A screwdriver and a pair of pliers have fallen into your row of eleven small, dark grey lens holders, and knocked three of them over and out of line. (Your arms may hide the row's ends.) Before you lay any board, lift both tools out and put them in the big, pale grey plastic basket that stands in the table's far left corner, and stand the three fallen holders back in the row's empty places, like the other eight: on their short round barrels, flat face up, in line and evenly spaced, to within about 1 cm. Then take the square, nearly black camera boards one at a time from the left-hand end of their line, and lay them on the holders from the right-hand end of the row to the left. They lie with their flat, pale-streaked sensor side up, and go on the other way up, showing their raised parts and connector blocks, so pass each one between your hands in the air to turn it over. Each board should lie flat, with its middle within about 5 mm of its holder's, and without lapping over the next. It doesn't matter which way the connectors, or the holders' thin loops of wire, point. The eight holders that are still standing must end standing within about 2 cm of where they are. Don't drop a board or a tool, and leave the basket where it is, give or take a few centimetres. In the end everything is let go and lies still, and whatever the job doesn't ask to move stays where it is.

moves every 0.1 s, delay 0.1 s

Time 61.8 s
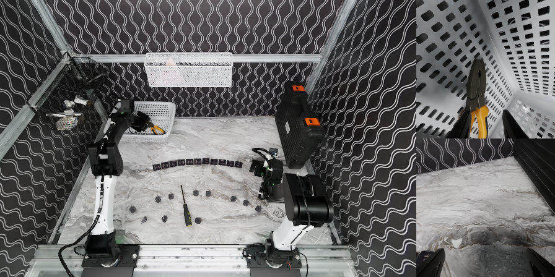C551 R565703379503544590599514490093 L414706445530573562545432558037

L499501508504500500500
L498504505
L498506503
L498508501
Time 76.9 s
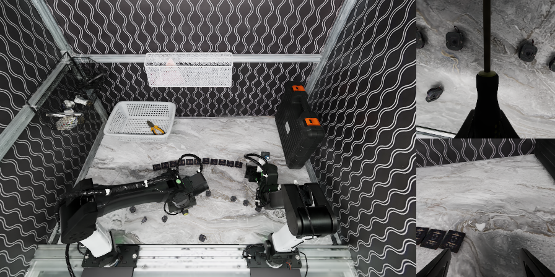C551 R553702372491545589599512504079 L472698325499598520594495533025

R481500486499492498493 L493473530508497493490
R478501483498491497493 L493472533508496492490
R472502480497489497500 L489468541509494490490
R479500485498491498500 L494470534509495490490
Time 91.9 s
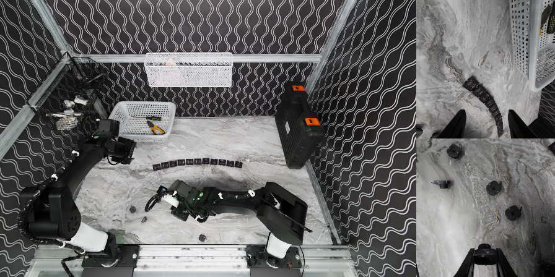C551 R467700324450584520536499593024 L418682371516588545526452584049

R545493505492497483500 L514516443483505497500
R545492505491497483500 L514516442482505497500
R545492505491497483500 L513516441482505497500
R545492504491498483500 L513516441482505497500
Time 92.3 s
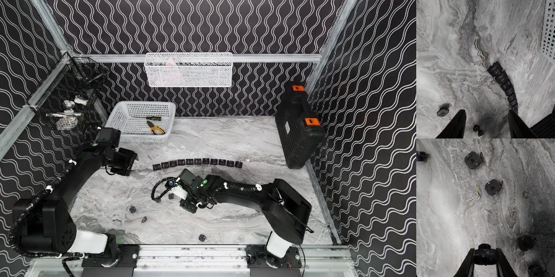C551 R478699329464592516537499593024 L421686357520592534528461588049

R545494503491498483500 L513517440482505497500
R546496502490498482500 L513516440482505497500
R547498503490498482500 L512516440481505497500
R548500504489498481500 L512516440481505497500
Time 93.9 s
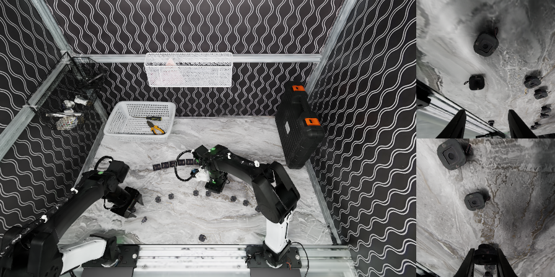C551 R509702342510599497538499592024 L429701316530595495538493592049

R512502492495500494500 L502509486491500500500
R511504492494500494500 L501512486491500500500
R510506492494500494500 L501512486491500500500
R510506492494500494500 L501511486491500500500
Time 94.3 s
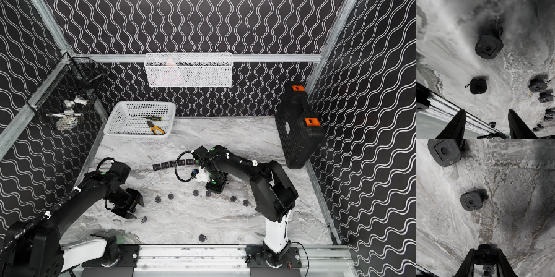C551 R510704342512599496538499593024 L429704316530595493539494592049

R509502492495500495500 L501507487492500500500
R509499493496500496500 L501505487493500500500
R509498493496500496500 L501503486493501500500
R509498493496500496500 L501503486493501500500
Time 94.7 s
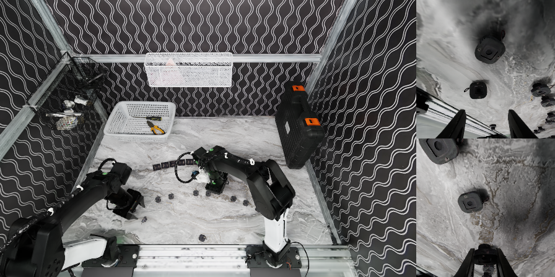C551 R510705342514599496538499593024 L429705316531595493539495592049

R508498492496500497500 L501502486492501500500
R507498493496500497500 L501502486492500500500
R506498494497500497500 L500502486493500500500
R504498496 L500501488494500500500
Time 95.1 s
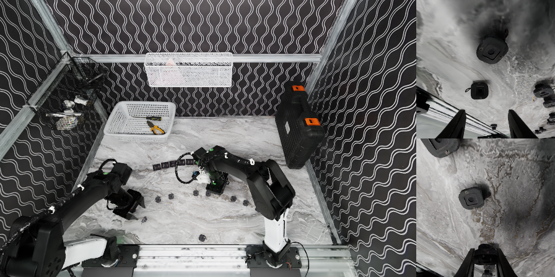C551 R512704341516599493538500593024 L430705315531595490539497592049

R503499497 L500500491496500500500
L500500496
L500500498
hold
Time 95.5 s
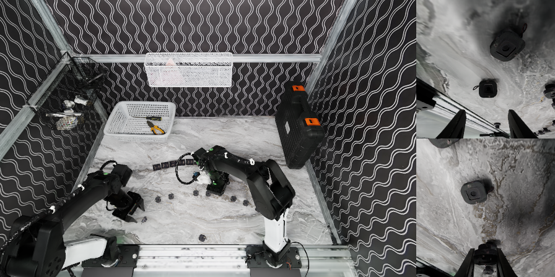C551 R512704340517598492538501593024 L430705312531594486539500592049

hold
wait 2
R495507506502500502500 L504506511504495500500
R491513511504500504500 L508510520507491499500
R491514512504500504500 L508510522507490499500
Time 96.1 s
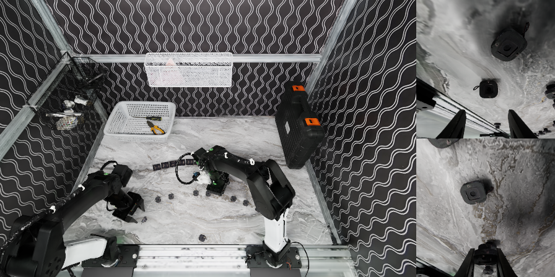C551 R512705341516598493538500593024 L430707313531594488537500593049

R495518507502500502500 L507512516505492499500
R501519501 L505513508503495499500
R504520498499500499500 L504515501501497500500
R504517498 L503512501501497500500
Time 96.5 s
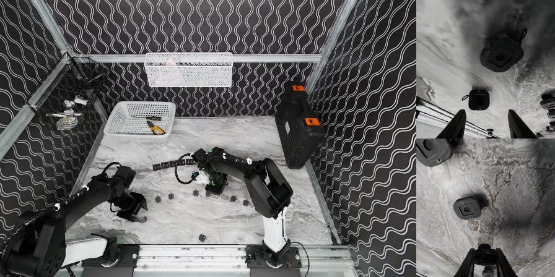C551 R511709342515599494538499593024 L432711314532594490533499594049

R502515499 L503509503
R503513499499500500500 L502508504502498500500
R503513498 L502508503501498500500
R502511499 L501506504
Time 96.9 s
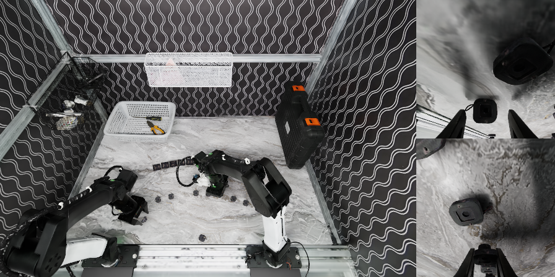C551 R512712341516598494538500592024 L432714312531594489533500594049

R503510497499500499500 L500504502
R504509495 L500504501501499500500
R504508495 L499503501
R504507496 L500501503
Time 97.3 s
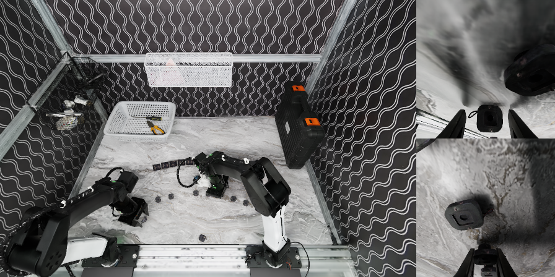C551 R513714340517598492538500592024 L432715311531594487533502594049

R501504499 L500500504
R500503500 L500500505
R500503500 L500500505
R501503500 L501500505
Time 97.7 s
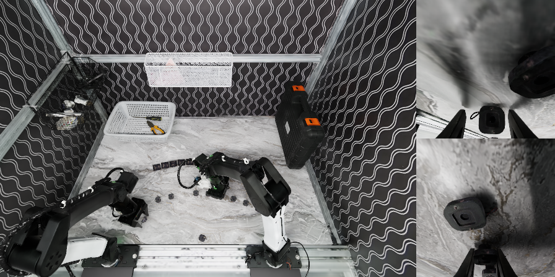C551 R513714340517598492538500592024 L432716311531594487533502594049

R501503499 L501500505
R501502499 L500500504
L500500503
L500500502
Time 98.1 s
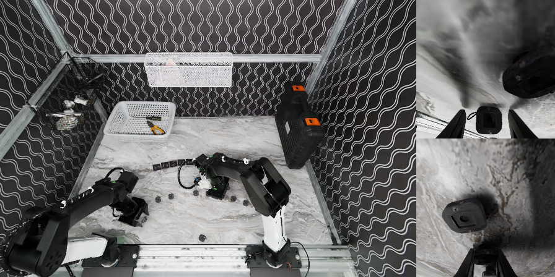C551 R513715340517598493538500592024 L432716312531594489533501595049

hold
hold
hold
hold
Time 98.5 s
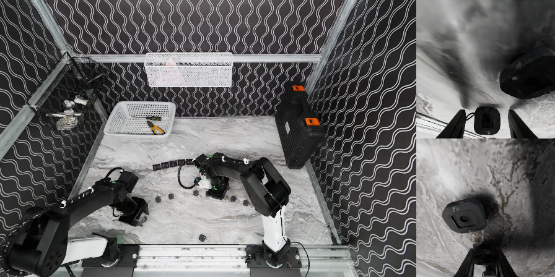C551 R513715340517598493538500592024 L432716312531594489532500595049

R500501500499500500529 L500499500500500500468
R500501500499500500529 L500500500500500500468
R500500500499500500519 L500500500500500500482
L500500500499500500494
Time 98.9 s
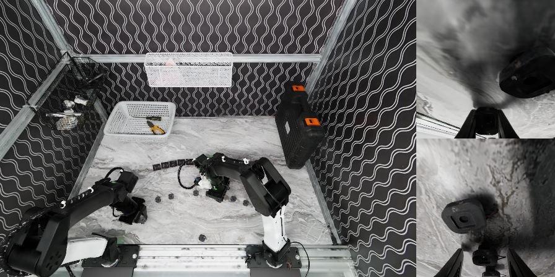C551 R513715340517598493538500592051 L432716312531594489532500595024

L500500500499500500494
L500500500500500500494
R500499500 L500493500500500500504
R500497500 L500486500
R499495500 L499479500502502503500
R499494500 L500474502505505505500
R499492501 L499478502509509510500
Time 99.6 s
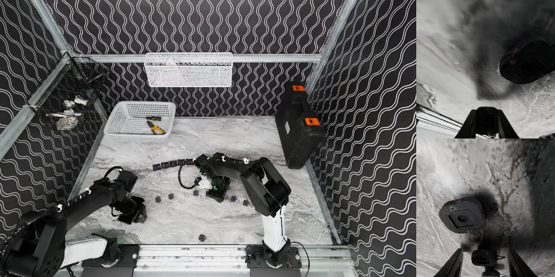C551 R514715340518598492538501592052 L432711312530595491534498594024

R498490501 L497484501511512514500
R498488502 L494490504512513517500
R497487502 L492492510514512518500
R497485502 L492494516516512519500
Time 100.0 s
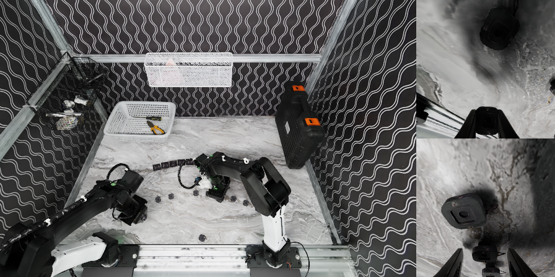C551 R514714340518598491538501592052 L433708311518598498549493587024

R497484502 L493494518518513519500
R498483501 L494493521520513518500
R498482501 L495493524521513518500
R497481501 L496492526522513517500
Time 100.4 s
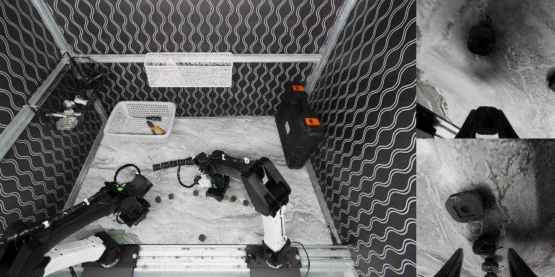C551 R513712340519598491538502592052 L432708313501600509564492576024

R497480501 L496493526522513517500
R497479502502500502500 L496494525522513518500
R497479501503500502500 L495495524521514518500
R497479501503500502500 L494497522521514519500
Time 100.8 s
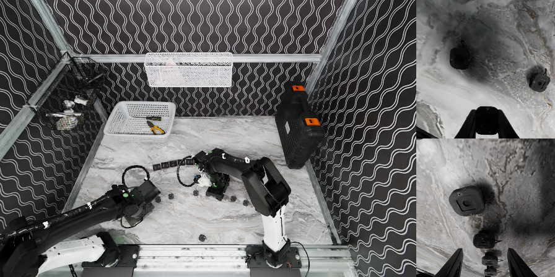C551 R513710340519598490538502592052 L432707317489595528576490564024

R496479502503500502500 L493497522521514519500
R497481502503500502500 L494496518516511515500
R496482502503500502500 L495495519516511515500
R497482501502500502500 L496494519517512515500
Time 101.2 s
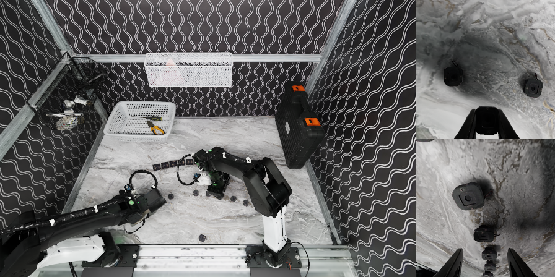C551 R513708340519598490538502592052 L431707321481588543585493553024

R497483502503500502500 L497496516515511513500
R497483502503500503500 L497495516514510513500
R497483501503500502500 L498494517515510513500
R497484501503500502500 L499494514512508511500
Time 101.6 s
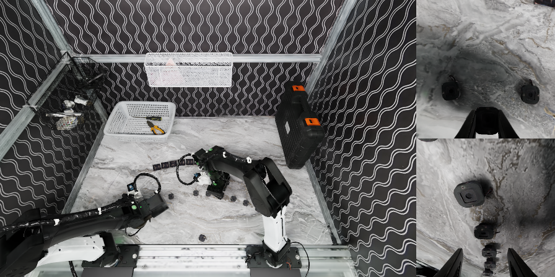C551 R513706340519598490538502592052 L431708323477581554591498542024

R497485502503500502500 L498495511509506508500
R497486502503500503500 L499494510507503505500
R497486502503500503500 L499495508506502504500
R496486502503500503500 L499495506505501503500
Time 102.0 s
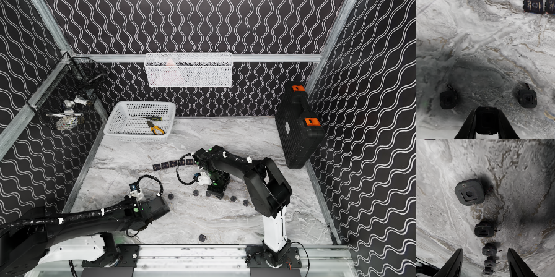C551 R513706340519598490538502592052 L431707325476577558592499539024

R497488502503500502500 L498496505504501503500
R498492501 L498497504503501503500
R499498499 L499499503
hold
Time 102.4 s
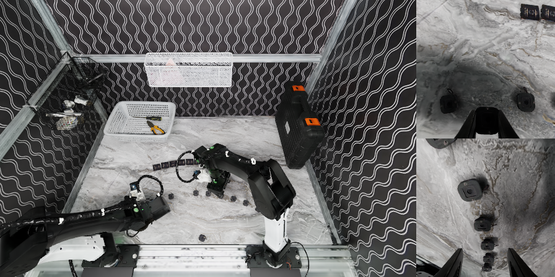C551 R513702341517598493538500592052 L430706326474575561592500538024

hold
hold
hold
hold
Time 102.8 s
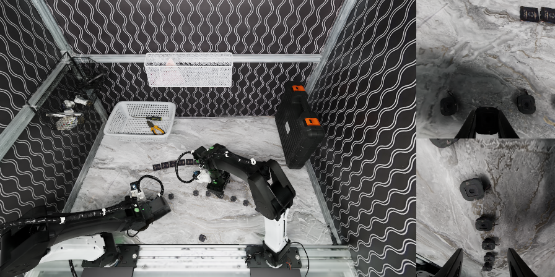C551 R512702341517598493538500593052 L430706326474574562593501538024

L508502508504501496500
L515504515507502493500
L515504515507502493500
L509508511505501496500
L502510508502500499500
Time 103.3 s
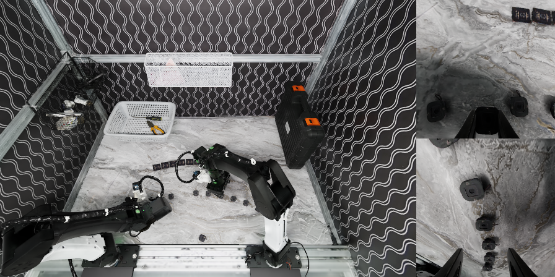C551 R512702341517598493538500593052 L433708329479572566594495535024

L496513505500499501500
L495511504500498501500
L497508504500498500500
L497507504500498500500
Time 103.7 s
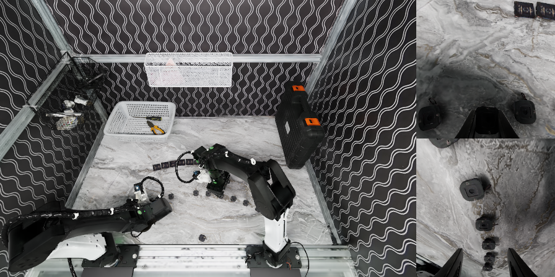C551 R512702341517598493538500592052 L432713329477572565594499535024

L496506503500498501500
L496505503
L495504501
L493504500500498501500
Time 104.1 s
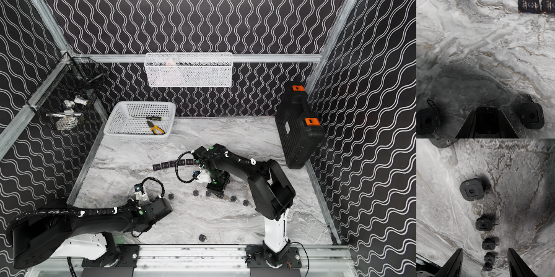C551 R512702341517598493538500592052 L431714329475572564593500536024

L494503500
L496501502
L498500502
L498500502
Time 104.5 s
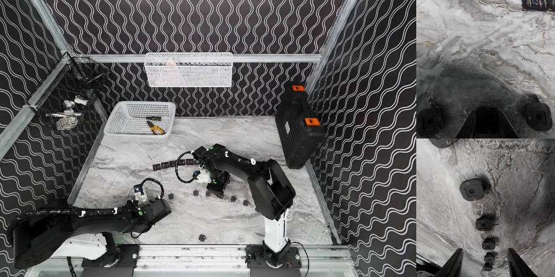C551 R512702341517598493538500592052 L430715329474572564593501536024

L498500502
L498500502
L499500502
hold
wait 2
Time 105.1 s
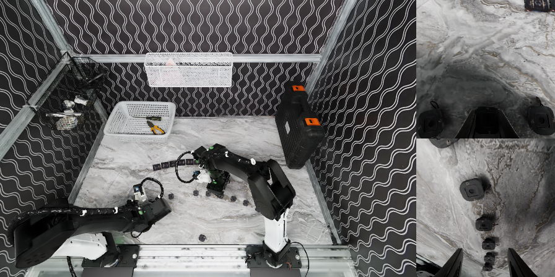C551 R512702341517598492538500592052 L429715329474572564593501537024

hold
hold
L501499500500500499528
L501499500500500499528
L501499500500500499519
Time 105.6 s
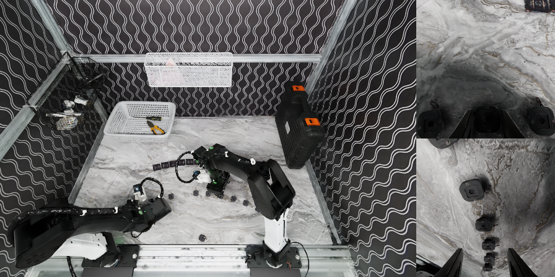C551 R512702341517598492538500592052 L429715329474572564593501537050

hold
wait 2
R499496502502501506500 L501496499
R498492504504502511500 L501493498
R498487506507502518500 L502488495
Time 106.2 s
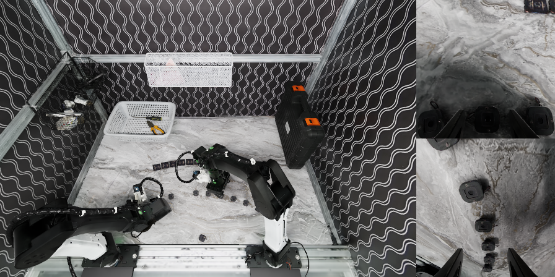C551 R512703341515599493538500592052 L429715329474572564593500537051

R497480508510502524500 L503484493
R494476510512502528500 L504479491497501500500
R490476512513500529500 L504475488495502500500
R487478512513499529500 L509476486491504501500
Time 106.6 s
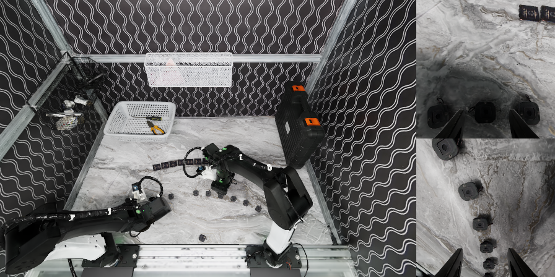C551 R513698343494600503543500590052 L431708329476572565593498537051

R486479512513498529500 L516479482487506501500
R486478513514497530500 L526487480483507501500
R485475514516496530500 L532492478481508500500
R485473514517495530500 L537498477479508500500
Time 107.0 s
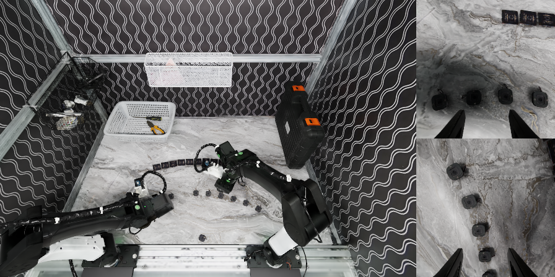C551 R513694345470595512544502590052 L439700326481578559595499531051

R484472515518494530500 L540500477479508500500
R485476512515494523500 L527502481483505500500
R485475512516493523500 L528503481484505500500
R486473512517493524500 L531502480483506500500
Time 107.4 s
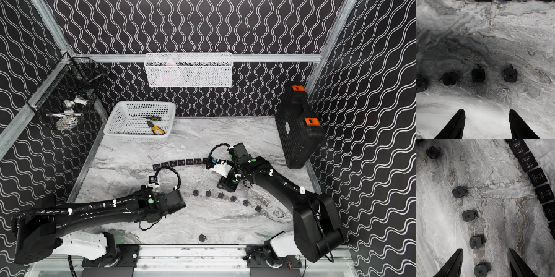C551 R511690347451584521541501591052 L450699323486586549597502525051

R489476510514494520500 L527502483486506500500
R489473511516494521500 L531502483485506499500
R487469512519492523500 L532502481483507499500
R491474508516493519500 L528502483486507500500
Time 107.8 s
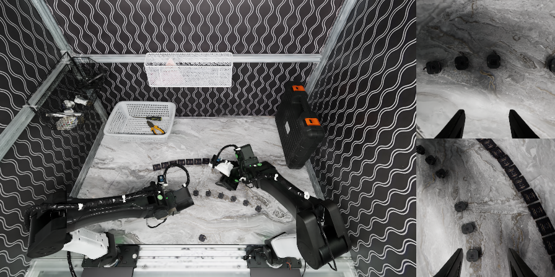C551 R509688349437572527539500592052 L460698321490591539598502521051

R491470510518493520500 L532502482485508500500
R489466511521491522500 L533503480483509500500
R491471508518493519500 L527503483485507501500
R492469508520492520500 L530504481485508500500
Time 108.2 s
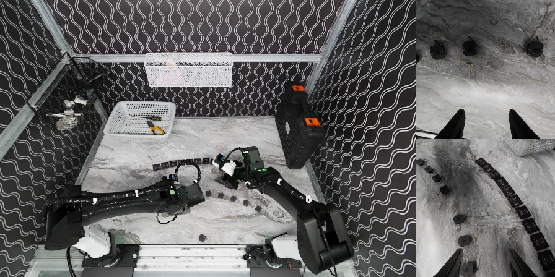C551 R509685351425559532536496593052 L471697319495595530599501515051

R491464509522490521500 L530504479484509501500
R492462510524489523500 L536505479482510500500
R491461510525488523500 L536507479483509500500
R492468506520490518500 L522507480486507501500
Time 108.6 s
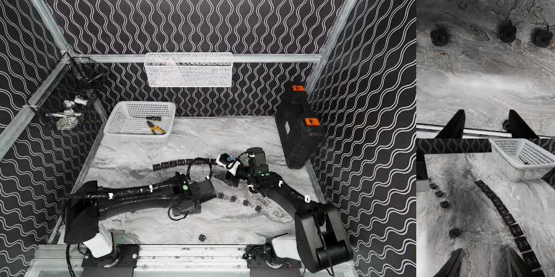C551 R507679355415539534532487594052 L482697317498598519600500509051

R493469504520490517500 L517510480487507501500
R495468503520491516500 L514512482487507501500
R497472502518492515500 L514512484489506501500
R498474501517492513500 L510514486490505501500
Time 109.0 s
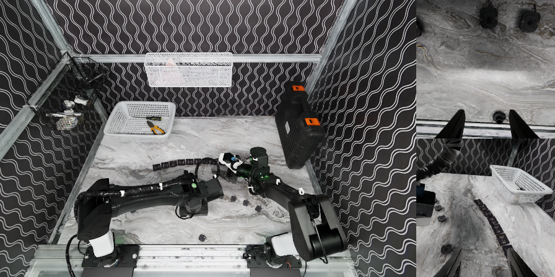C551 R505675357408523532528480594052 L486700315499599511600500504051

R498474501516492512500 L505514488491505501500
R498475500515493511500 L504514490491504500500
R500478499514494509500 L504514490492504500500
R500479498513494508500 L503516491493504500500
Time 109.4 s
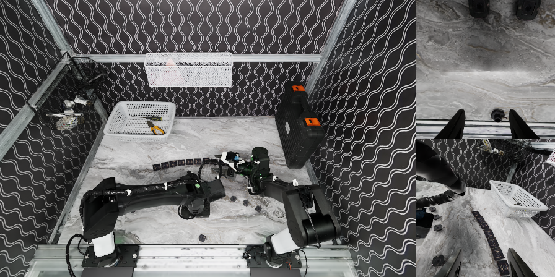C551 R504671358405511529525473593052 L488702313500600506600500501051

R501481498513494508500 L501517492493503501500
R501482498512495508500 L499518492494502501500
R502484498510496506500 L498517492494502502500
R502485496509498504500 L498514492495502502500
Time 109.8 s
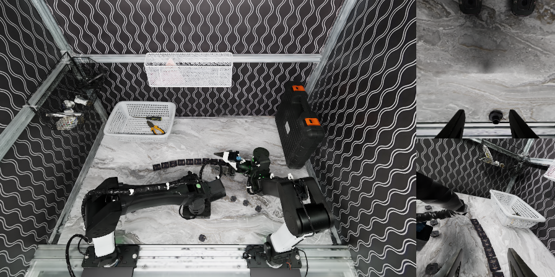C551 R504669359403503525523469592052 L488704313501600504600499499051

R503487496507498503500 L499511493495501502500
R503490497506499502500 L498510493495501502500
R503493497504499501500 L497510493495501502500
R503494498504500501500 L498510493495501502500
